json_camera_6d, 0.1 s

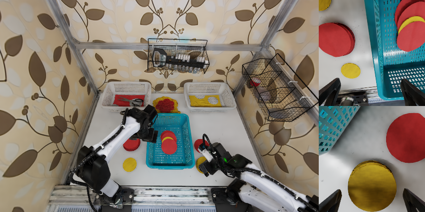R 265 323 824, -22 33 92, 81 -46 36, 93. L -79 183 797, 3 57 82, 99 11 -11, 92. Camera 900, 0 -62 -79
{"right": {"position": [0.265, 0.323, 0.824], "rotation": [-0.541, -0.825, 0.166, 0.812, -0.460, 0.360], "gripper": 0.093}, "left": {"position": [-0.079, 0.183, 0.797], "rotation": [0.158, -0.811, 0.564, 0.987, 0.113, -0.114], "gripper": 0.092}}

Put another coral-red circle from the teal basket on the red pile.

{"right": {"position": [0.265, 0.321, 0.822], "rotation": [-0.541, -0.825, 0.166, 0.812, -0.460, 0.359], "gripper": 0.093}, "left": {"position": [-0.037, 0.184, 0.803], "rotation": [0.262, -0.812, 0.521, 0.965, 0.219, -0.144], "gripper": 0.093}}
